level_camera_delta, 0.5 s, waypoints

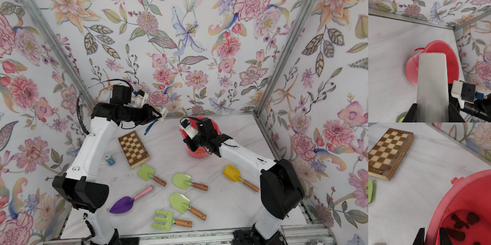R -9 648 475, -61 62 50, 64 0 77, 17. L -142 494 496, 63 61 47, 75 -64 -18, 33. Camera 822, -2 73 68, 100 3 0

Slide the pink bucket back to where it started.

R579497533501498500483 L500500500500500500467
